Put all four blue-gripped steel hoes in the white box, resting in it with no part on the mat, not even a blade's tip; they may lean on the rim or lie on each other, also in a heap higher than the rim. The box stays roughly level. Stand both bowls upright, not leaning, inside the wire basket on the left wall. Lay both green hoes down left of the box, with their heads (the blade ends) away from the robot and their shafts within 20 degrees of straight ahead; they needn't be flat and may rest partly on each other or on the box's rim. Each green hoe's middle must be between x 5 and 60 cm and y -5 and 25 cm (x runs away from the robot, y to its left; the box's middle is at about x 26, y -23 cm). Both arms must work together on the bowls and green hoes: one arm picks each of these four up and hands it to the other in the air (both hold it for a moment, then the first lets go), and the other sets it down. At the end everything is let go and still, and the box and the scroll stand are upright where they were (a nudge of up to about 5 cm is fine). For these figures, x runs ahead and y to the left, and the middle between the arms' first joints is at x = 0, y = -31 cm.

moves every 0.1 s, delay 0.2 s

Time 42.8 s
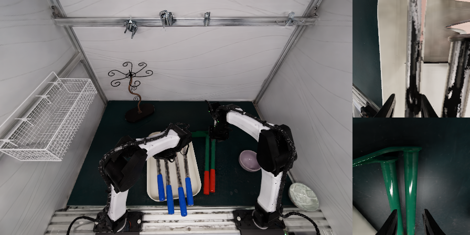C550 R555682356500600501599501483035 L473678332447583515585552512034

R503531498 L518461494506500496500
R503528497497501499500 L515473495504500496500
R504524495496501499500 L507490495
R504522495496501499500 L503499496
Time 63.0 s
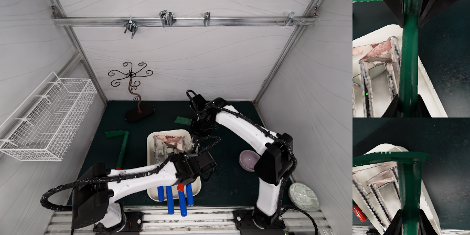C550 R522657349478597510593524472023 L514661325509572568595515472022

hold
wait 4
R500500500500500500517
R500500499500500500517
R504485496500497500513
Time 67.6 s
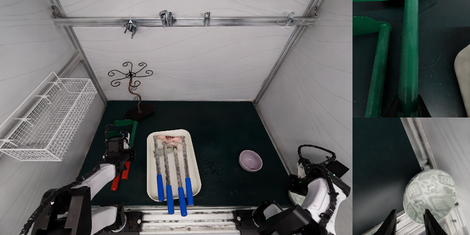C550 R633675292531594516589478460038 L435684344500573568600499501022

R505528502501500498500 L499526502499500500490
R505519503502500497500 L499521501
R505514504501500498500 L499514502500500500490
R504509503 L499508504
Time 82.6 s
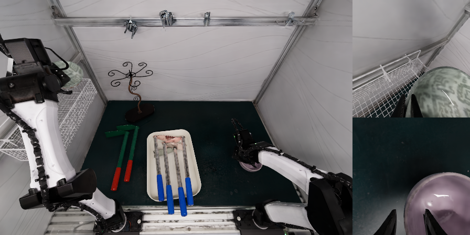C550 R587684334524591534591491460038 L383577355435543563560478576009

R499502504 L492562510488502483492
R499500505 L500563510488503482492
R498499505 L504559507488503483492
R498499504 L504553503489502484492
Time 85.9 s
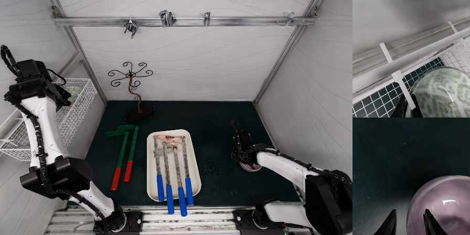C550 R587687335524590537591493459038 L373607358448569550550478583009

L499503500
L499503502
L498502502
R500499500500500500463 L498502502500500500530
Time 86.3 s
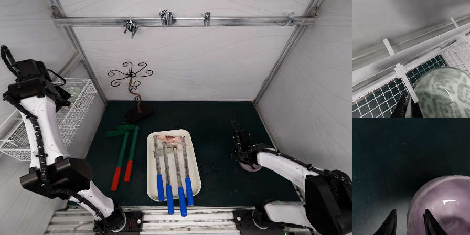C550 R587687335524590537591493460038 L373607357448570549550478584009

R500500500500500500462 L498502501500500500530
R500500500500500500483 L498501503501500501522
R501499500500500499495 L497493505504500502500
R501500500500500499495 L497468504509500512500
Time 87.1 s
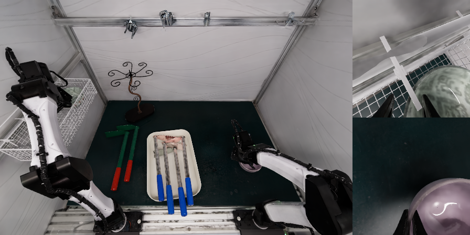C550 R586687335523590537591493460007 L373608357446569547552484584037

R503476475488501496495 L578456495508525514500
R491450484491494497495 L582473501505529510500
R478428499499485499495 L584486505502531508500
R461425504504470502495 L586496505501535506500
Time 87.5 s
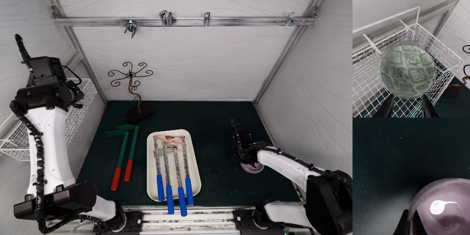C550 R586684332525592530591489460007 L396594355450557565573488567037

R452433499505458503495 L589500503502538505500
R450458487501450501495 L589507498502541504500
R450474482499446500495 L590511495502543503500
R451482482500444500495 L587517493502545502500
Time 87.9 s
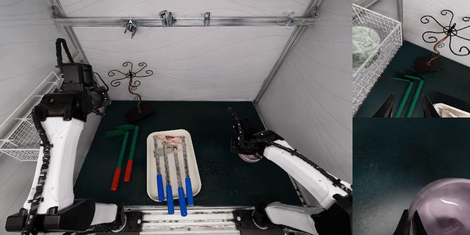C550 R574662336512590541599493486007 L424598356473560576593496536037

R449482485502443501495 L586521493501547501500
R446479487504442502495 L584524492501547500500
R443478488505441504495 L585523492501548499500
R442480487505440504495 L585523490502549499500
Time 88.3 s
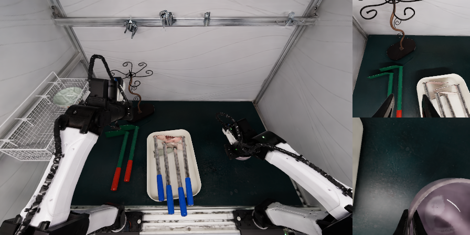C550 R563659330495592538595493531007 L448609353502566575600500497037

R442484486504440504495 L585523490501549498500
R442489485502440504495 L585528492500548498500
R442489483502440504495 L584532493498546498500
R442489484502442505495 L578530493498541498500
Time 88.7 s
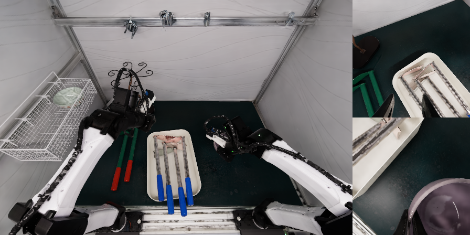C550 R546655327473592528560493580007 L475624349537573558585500447037

R443489483502443506495 L572526493498536497500
R446489486501450507495 L556513496500527495500
R449489487501456507495 L544500500502520494500
R458489489500466507495 L528486502505512493500
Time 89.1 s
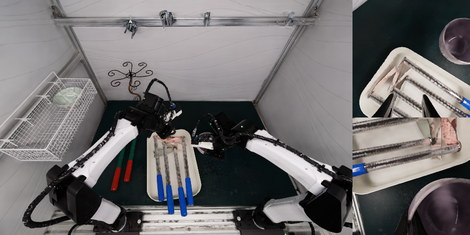C550 R531655324463592509510495599007 L496641346552580531558494419037

R466489491500475506495 L519480503506507493500
R479490491500484506495 L520491507507504492500
R487491491499490506495 L526502513508502491500
R491491491499493506495 L527512512506502492500
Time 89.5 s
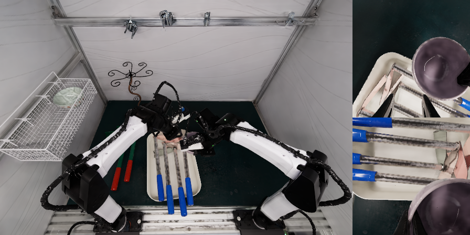C550 R520655324461592498480494598007 L503643346555580524549493413037

R491491492499494506495 L525520508502502494500
R491491493499495506495 L519514507501501495500
R491491493499496506495 L516507506502500495500
R491491494499496505495 L513502505502500495500
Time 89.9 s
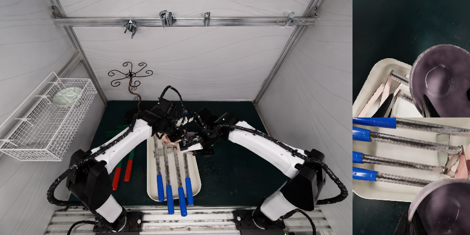C550 R519655323461592496476494597007 L508650348557578524546494411037

R492491496500497505495 L511502504501499496500
R495492498500498504495 L509500503501499496500
R497495499 L506500503500499497500
R498496500 L505499502500499497500
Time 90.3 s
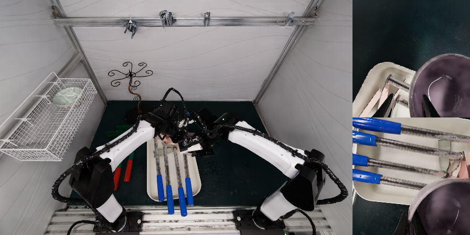C550 R518654322458591493473495596007 L510652348559577525545494411037

R499496501 L504499502
R499496501 L504499502
R499497501 L504499502
R500497501 L503499502
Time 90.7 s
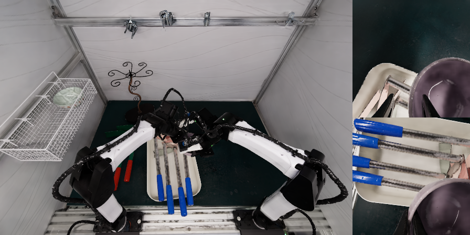C550 R517653321457590492473495596007 L511653348559577525545494411037

R500498501 L503499501
R500498501 L502499501
L502499500
hold
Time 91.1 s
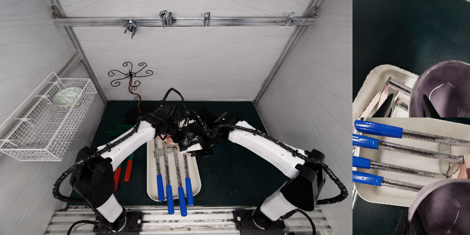C550 R517653321457590492473495596007 L511653349560576525546493411037

hold
hold
hold
hold
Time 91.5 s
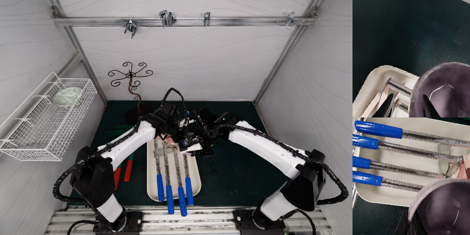C550 R517653321457590493473495596007 L512652349560575526546493411037

L500500499500500500462
L500500499500500500462
R501500498 L496501503501499502484
R502501499 L496501500501502501491
R502501499 L496501500501502501491
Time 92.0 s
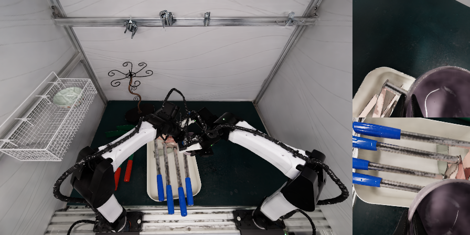C550 R516652322456590494474494596007 L513652349561575526547492412010

R502501499 L496501500501502501491
R502501499 L496501499
R502501499 L496501499
R502501498 L497501499
R501501498 L497501499
R501501498 L497501499
R501501498 L497501499
R501501498 L497501499
R501501498 L497501499
R501501498500499499532 L497501499
R502501498500499499532 L497501499
R513488500497506497523
R525481504493514494500 L505491502
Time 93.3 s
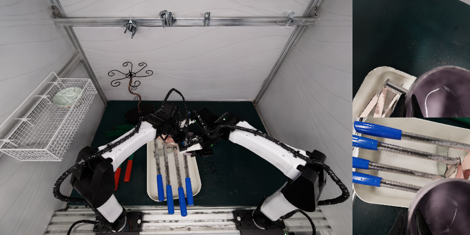C550 R516652322456590494472493596015 L513653349561575525546493411010

R551483509491528492500 L508488504501498496491
R574489511490540491500 L507488504501497496491
R585501508489546491500 L491485501500498498491
R585513506487547490500 L474482497498499499491
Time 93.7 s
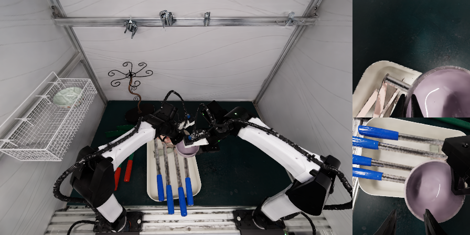C550 R521644323454589498476490597038 L510655347559578523544494410010

R564520505487538491500 L451470498499491499491
R547522506488530491500 L432457500501483499491
R527520504490520493500 L427446492505474499491
R515518501491514494500 L428447481506469500491
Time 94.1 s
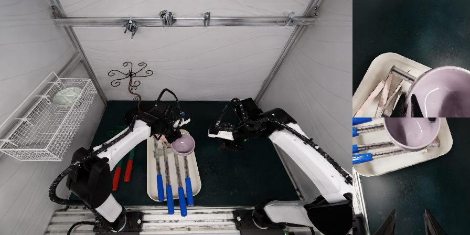C550 R548639326458590514519494598038 L501652349557578525550492414010

R510516500492510494500 L429455475504464501491
R508515500493509495500 L429460475503460501491
R508515500493509495500 L426461479504456501491
R508514500493509495500 L423461481504453501491
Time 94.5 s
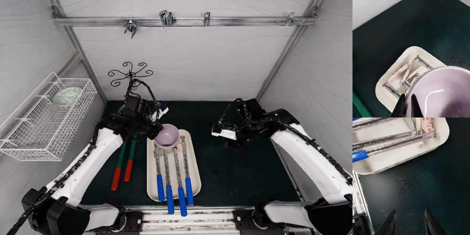C550 R551640327460590514525496597038 L480632345548573550573499432010

R507512501494508495500 L423459481505452501491
R505509501495506496500 L423452482508451500491
R503508501496504498500 L424447482510451500491
R501506501497502499500 L424445480511452500491
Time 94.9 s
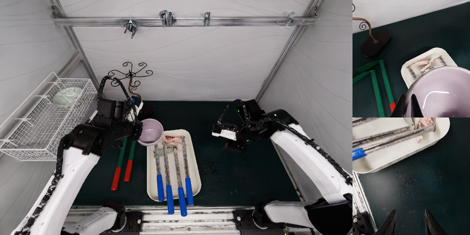C550 R552642326463592514530498595038 L461621340525570567593502463009

R500503501 L425446479510453500491
L425448477510454500491
L427449478509455500491
L429451480508457500491
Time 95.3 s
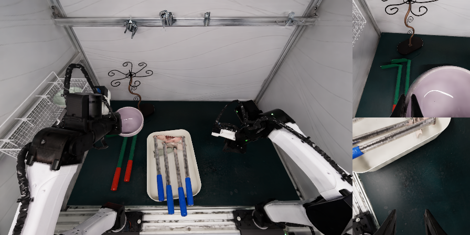C550 R553644327465593512534501594038 L439601334490561579599502510009

L434454483508461501491
L439456484508465501491
L452465486507473501491
L463471490506479501491
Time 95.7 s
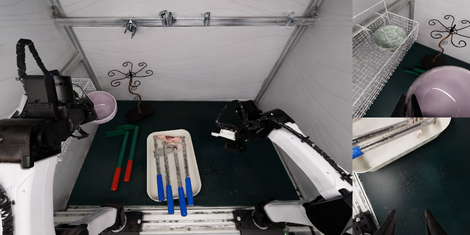C550 R553644327465593511534501594038 L421586330463554576590499544009

L477484492504486501491
L486492494502491501491
L491497495501493502491
L492496496502494502491
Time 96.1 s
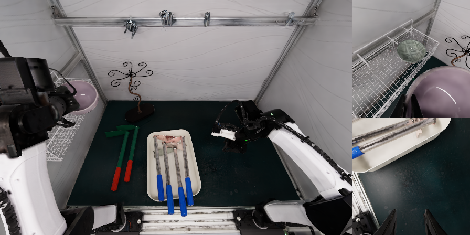C550 R553644327465593511534501594038 L409576328448550569578495562009

L492495497503494502491
L492494497503494502491
L493495498503495502491
L495495499502497501491
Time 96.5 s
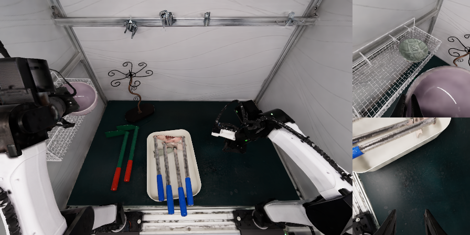C550 R553644327465593511533501594038 L408576328447551568577496563009

L497496500
L499496501
L499496501
L500497501
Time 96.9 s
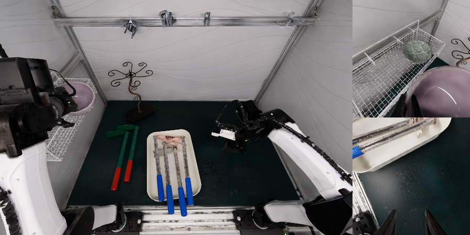C550 R553644327465593511533501594038 L407576327444550566575496566009

L500498501
hold
hold
hold
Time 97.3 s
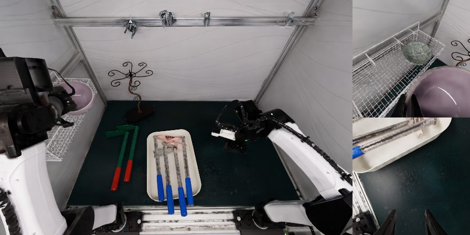C550 R553644327465593511533501594038 L407575327444549567575496566009

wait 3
L486501501500498499491
L472502500500495499491
L451504496499488498491
L441506495498485498491
L437513497497485496491
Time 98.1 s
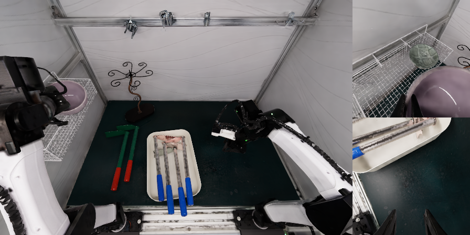C550 R553644327465593512533501594038 L400575325439549562569494572009

L440516499497486494491
L460530502496492491491
L479541505494497488491
L496551505493502486491
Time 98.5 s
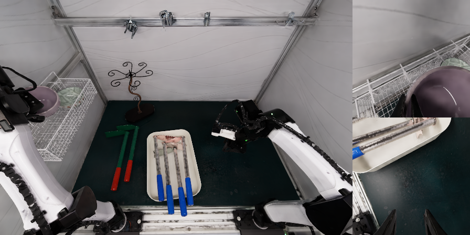C550 R553644327465593512533501594038 L377580322429554545550494587009

L503554504492503485491
L505544503495503487491
L506533500497501490491
L506520499499501493491
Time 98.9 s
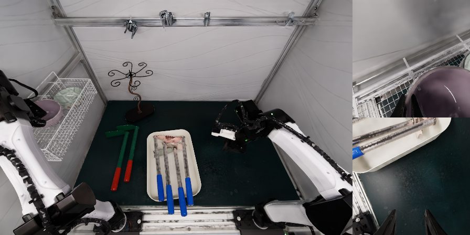C550 R553644327465593512533501594038 L372594323436567537547496588009

L507515499500501495491
L507511497500501496491
L507510497500501496491
L507506497500501497491
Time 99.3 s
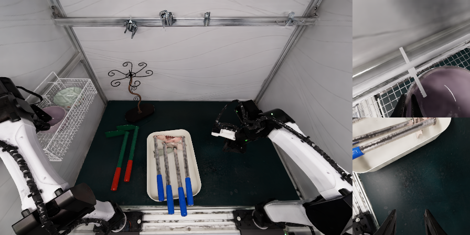C550 R553644327465593512533501594038 L372604324442574534547496588009

L507506496499501497491
L507506496499501497491
L507506496499501497491
L507506496499501497491
L507506496499501497491
L507505496499501497491
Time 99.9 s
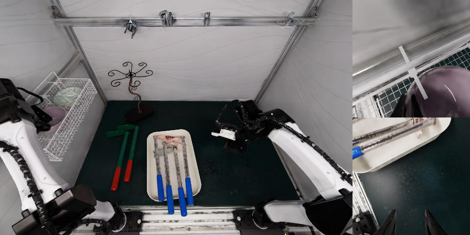C550 R553644327465593512533501594038 L372605324442574535547495588009

L506505497499501497491
L505505497498500498491
L503504497
L503504497
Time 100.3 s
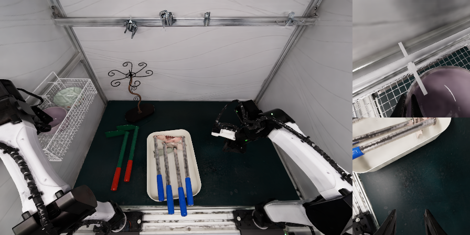C550 R553644327465593512533501594038 L373605324443574536547494588009

L502503498
L502503498
L501503498
L501503497
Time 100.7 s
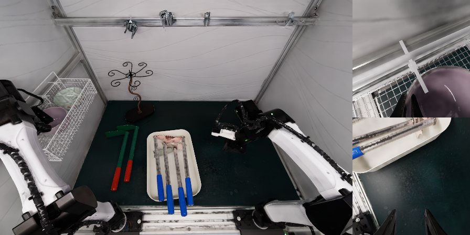C550 R553644327465593512533501594038 L373605324443574536547493588009

L500503497
L500503497
L500503497
L501503498
L501503498
L500503498
L500503498
L500502498
L500502498
L500502498
L500502498
L500502499
L500502499
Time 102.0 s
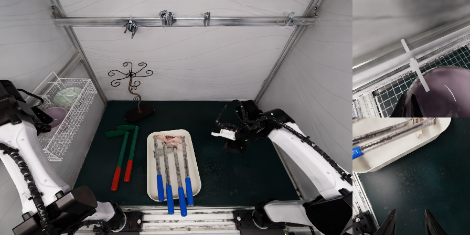C550 R553644327465593512533501594038 L373605323443575535546493588009

L500502500499501500521
L499501500499501500521
L499501501500501500517
L497497506503501501500
L497479506507500508500
L498463504509500515500
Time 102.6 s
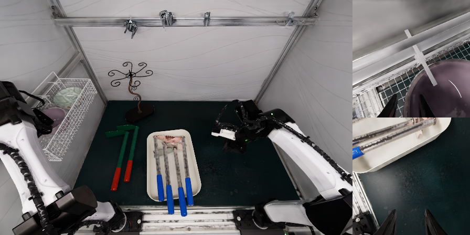C550 R553644327465593512533501594038 L374607321445577532547497588029

L515448501513505519500
L534436499517511520500
L554444497517518516500
L565460497514522511500
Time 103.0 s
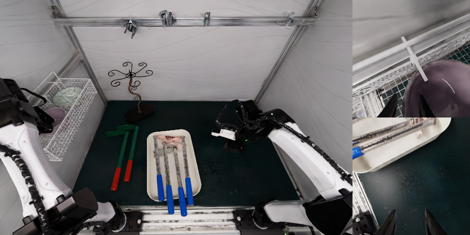C550 R553644327465593512533501594038 L377601322440571536550499587029

L570477501510525506500
L570489505507526503500
L565493507505525501500
L560494506505524500500
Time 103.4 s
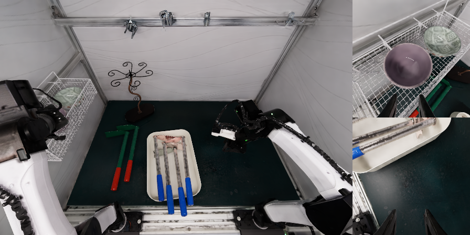C550 R553644327465593512533501594038 L399589320445558560571495570029

L545493505505518499500
L534494504505513498500
L517494503505505498500
L508494502505501498500
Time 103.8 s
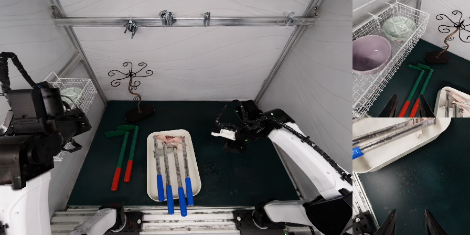C550 R553644327465593512533501594038 L419588322463557574588497547029

L501494501505498497500
L500494501505498497500
L501494502505499497500
L501494502505499497500
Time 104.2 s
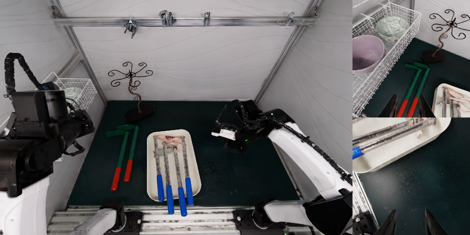C550 R553644327465593512533501594038 L422588321466556576590497543029

L501494503505499498500
L501494503504499498500
L501495503503500499500
L501496502
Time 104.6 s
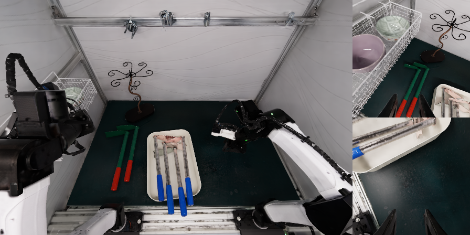C550 R553644327465593512533501594038 L422588322466556576590495544029

L501496501
L501497501
L501498500
L501498499
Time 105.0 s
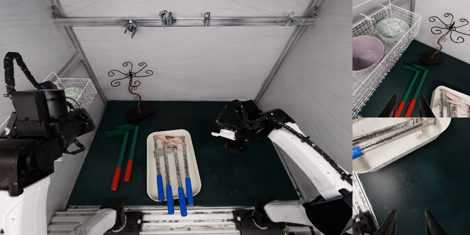C550 R553644327465593512533501594038 L422588322466554577589493545029

L501498499
hold
hold
hold
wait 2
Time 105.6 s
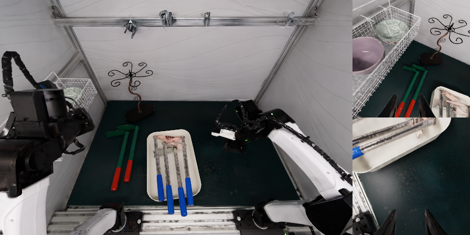C550 R553644327465593512533501594038 L422587322466554577589493544029

hold
hold
hold
hold
